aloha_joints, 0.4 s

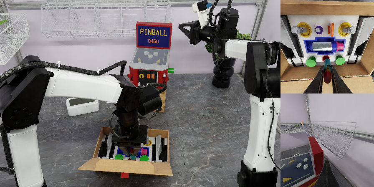R joints 0 111 91 23 -52 -1, 547 -176 341, 63 78 3, 77 -63 5, 0. L joints -60 98 70 -58 0 -52, 159 28 77, 2 -6 -100, -14 -99 5, 16. Camera -357 22 678, 81 -3 -58, -4 -100 0
[-1.046, 1.702, 1.229, -1.018, -0.006, -0.911, 0.18, -0.001, 1.936, 1.581, 0.402, -0.904, -0.012, 0.00]

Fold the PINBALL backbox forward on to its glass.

[-1.051, 1.692, 1.212, -1.024, -0.016, -0.928, 0.01, -0.009, 1.966, 1.590, 0.377, -0.902, -0.009, 0.00]
